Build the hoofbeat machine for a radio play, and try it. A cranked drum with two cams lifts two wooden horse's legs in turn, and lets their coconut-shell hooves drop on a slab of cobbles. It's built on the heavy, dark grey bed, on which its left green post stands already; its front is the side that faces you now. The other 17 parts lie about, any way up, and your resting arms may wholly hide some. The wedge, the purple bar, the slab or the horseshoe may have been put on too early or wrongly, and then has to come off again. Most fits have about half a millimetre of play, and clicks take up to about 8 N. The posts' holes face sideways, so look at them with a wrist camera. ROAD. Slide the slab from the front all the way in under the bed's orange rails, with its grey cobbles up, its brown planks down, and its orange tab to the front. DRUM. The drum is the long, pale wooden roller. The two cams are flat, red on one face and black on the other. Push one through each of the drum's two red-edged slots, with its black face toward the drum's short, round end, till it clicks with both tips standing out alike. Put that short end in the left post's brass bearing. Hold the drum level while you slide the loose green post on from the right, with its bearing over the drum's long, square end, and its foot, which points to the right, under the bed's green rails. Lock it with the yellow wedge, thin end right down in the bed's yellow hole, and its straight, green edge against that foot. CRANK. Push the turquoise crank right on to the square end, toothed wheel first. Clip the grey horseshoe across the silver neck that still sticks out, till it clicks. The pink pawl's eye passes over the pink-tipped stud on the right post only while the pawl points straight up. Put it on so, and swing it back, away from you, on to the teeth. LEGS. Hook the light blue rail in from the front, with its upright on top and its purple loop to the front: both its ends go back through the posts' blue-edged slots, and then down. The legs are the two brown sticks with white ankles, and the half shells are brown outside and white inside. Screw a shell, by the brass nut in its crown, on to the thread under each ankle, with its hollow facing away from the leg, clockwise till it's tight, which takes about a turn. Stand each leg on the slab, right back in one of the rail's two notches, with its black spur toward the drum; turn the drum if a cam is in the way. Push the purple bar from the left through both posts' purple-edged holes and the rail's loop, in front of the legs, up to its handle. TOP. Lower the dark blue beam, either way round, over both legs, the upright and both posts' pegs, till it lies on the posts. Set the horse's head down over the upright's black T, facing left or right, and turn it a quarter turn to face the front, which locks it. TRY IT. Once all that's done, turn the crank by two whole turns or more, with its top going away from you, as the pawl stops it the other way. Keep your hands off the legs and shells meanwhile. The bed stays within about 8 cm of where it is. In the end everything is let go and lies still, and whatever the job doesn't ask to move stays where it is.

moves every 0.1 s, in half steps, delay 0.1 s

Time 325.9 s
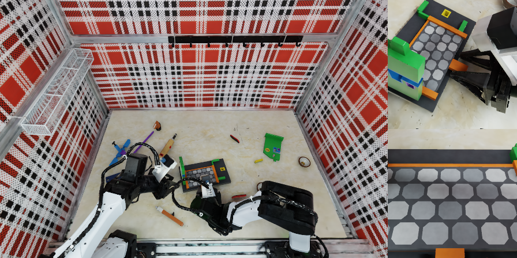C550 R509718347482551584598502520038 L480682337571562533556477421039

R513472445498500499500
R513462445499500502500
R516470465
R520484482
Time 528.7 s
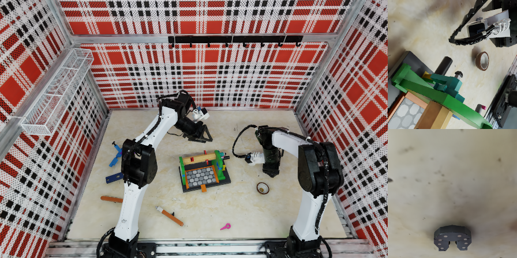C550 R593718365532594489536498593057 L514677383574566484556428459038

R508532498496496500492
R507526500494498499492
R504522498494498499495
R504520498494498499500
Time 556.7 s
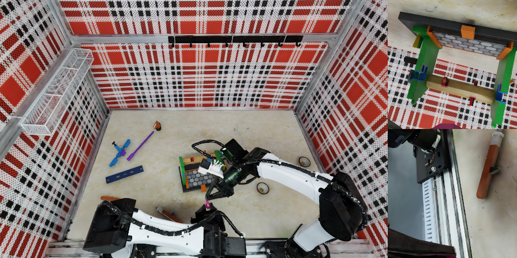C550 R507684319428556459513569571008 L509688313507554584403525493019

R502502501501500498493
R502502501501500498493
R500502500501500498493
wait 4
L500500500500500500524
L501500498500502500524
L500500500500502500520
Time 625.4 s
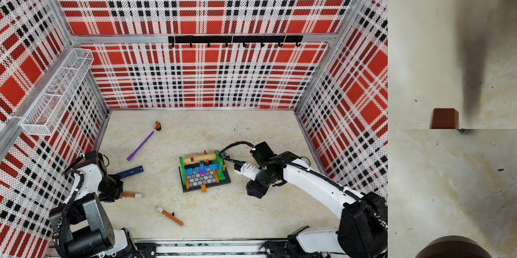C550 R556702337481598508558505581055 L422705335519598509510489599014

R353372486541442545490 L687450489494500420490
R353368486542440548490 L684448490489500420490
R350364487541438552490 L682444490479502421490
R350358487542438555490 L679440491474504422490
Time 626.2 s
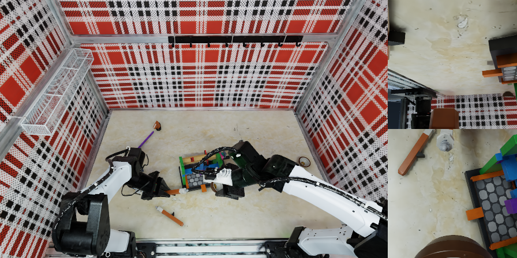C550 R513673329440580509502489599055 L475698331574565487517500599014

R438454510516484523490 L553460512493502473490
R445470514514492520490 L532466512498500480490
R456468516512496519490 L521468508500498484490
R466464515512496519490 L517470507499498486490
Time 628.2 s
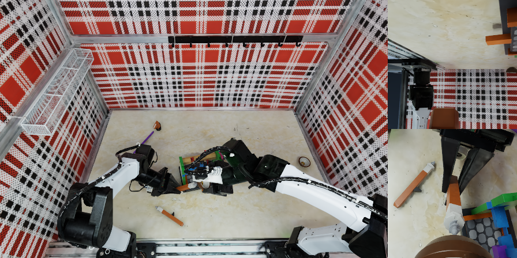C550 R504669330432572511497482598055 L482693332582556484518502598014

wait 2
R500504500512486495490
R500504500526472495490
R499504502542456492490
R497504501553446489490
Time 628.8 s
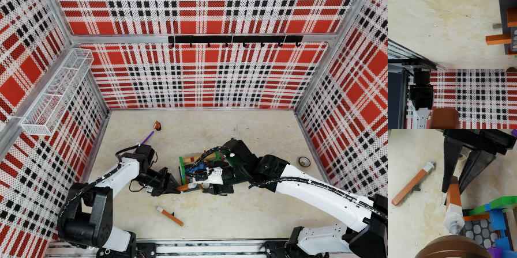C550 R503669330431572511490477597055 L482693332582556484518502598014

R497506501560440489490
R495506501563436488490
R495508504565434487490
R495508504565434487490
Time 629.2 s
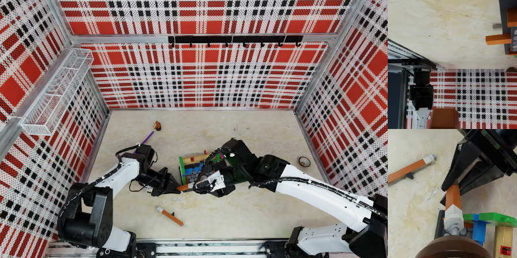C550 R503668330432572511464453581055 L482693332582556484518502598014

R494510503565432487490
R494510503566432486490
R494512503564434486490
R494512503561438487490
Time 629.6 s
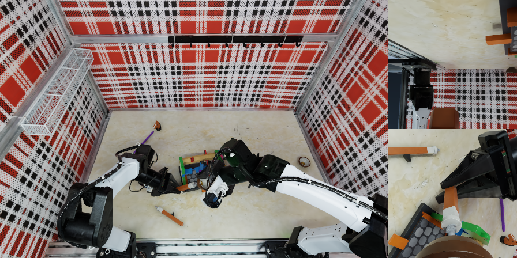C550 R502667330431572512441435548055 L482693332582556484518502598014

R493514505548450489490
R493516505538460490490
R490520506524474491490
R487524506513484494490
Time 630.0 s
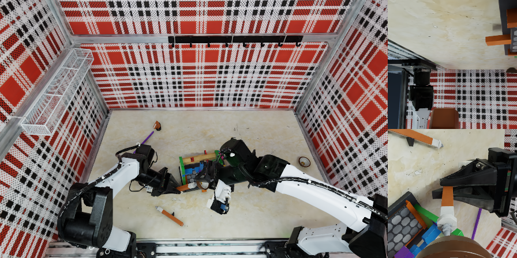C550 R501666330431571512431430517055 L482693332581556484518502598014

R490524506506490494490
R493520505503494495490
R496520502503496495490
R496518502
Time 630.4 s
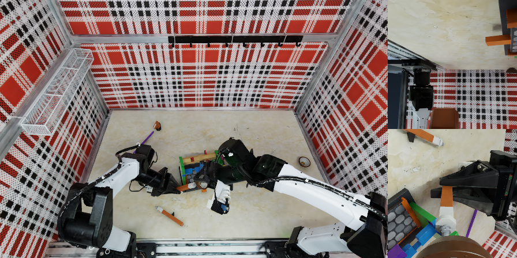C550 R500667330430571512430429511055 L482693332581556484518502598014

R498520503
R499520502499498495490
R499520502
R500516500
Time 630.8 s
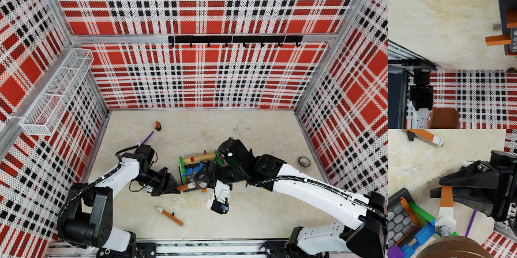C550 R499667331431571512430430510055 L482693332581556484518502598014

R500510500
R503506499
R503506499
R501506498
R503506499
R503506499
R503504499
R503506499
R501504498
R501504498
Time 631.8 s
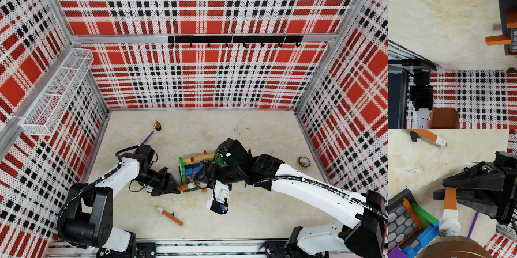C550 R499669331432572512429431510055 L482693332581556484518502598014

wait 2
R497504501
R496506500
R495508501
R493508500
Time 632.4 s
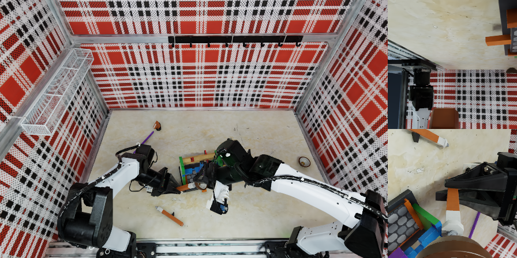C550 R499670331432572511428431510055 L482693332581556484518502598014

R491506499501502503490
R489506498
R491502499
R495498501
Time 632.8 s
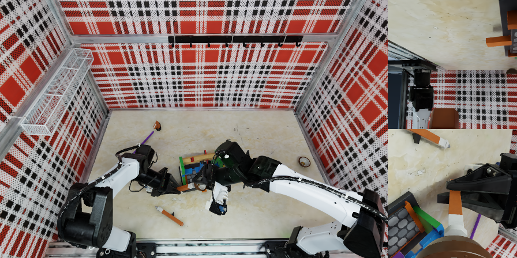C550 R498671331431572511429431510055 L482694332581556484518502598014

R496498502
hold
hold
hold
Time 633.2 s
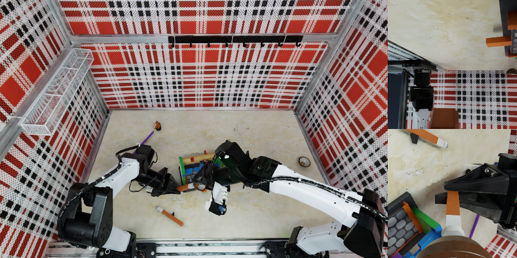C550 R498671331431572511429430510055 L482694332581556484518502598014

R501500503489514503505
R502502504475526504500
R501502503450550510500
R499500502429570514500
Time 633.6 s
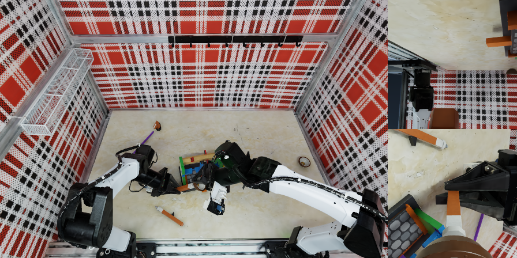C550 R498671331431572512431431521055 L482694332581556484518502598014

R498500499415584515500
R497498498407592517500
R496498500404596518500 L502496501
R496498500401598519500 L502496501
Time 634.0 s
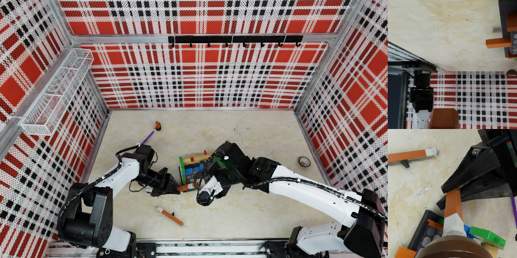C550 R499673331431572511458449575055 L482694332581557484518502598014

R496498500401598519500 L502496501
R495498501401598519500 L503496499
R495498501401598519500 L503496499
R496500500401600519500 L503496499
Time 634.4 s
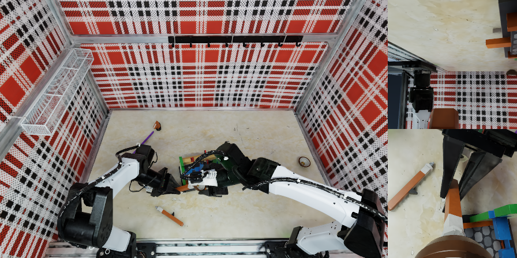C550 R500674331431572510498484599055 L482694332581557484518502598014

R496498502399600518500 L502496501
R496500502399600518500
R497500501399600518500
R496498502399600518500
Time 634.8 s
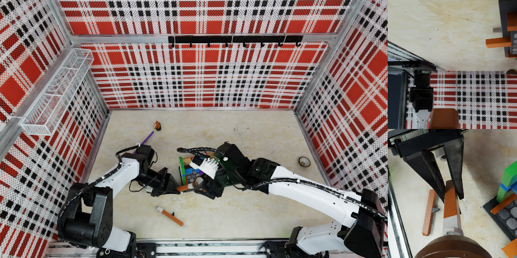C550 R500675330430571510544531584055 L482694332581557484518502598014

R496498502399598518500
R497498501399598518500
R499498502400598516500
R499498502400598516500
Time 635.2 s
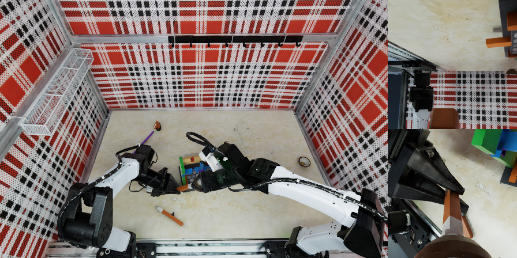C550 R500675328429570511569565531055 L482694332581556484518502598014

R499498502400598516500
R499498502399598515500
R499498502399598515500
R499498502399598515500
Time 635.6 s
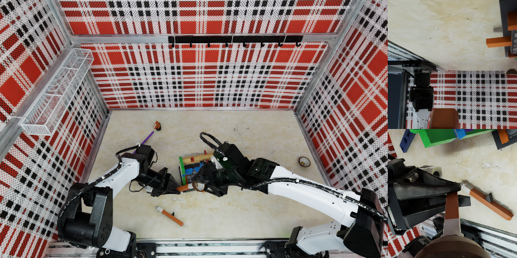C550 R499674327429569512559568456055 L482694332581556484518502598014

R499498502427570510500
R501498503455542506500
R502498501477520500500
R502498501488510500500
